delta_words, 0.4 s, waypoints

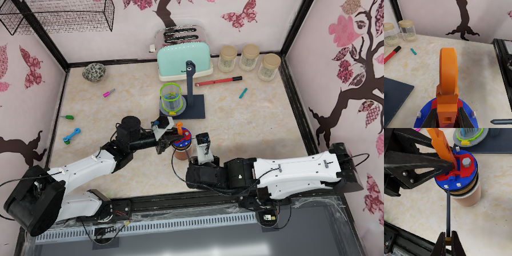R -7 729 248, -48 66 59, 88 34 34, 9. L -57 736 351, 91 28 32, 34 -1 -94, 21. Camera 915, -1 89 45, 100 1 0

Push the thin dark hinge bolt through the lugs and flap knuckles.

R left 1 up 1 tipaway 0 close 9 L right 3 up 2 away 3 tipaway 1 ccw 1 tipright 1 close 1
